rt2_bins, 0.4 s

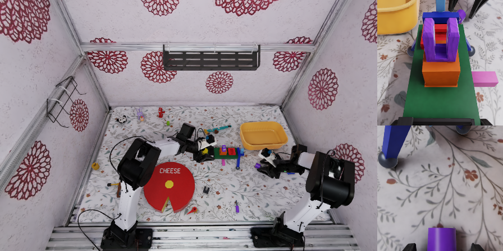R 312 -317 24, 37 61 -70, 86 -51 2, 46. L 362 -60 71, 1 -87 -50, -100 0 -1, 60. Camera -129 61 885, 64 -1 -77, -1 -100 0

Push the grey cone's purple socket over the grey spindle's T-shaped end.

0 130 131 124 128 128 128 120 128 128 128 128 128 128 116
